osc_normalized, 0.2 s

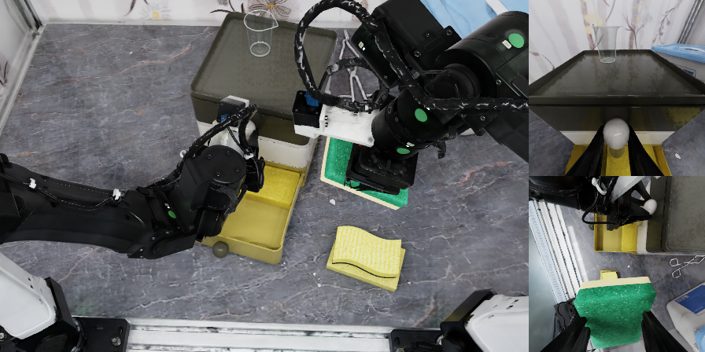R 181 -126 273, 18 30 -94, 97 -23 11, 57. L 301 29 169, 94 -24 -23, -25 -97 -2, 29. Camera -146 -26 773, 52 3 -85, 4 -100 -1

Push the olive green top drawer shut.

[0.000, 0.000, -0.003, -0.003, 0.003, 0.000, -0.12, -0.021, 0.012, -0.002, 0.000, 0.000, 0.000, 0.57]
